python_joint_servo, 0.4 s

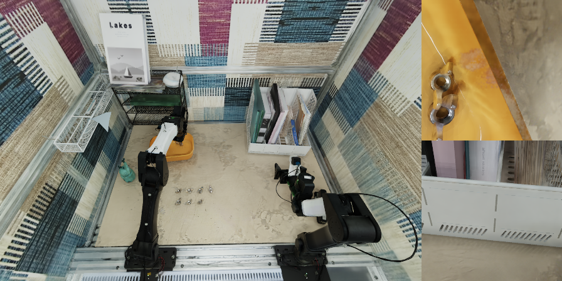R joints -2 86 13 60 -1 -3, 368 -316 98, 97 -2 -26, -1 -100 4, 89. L joints -10 140 132 -54 -6 -82, 582 223 84, 45 3 -89, 86 -29 42, 21. Camera -104 64 904, 62 -1 -79, -2 -100 0
right.servo_j([-0.043, 1.507, 0.232, 1.040, -0.024, -0.044])
right.gripper.move(0.089)
left.servo_j([-0.175, 2.451, 2.312, -0.949, -0.113, -1.429])
left.gripper.move(0.021)

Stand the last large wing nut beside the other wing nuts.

left.servo_j([-0.187, 2.455, 2.308, -0.942, -0.123, -1.425])
left.gripper.move(0.022)
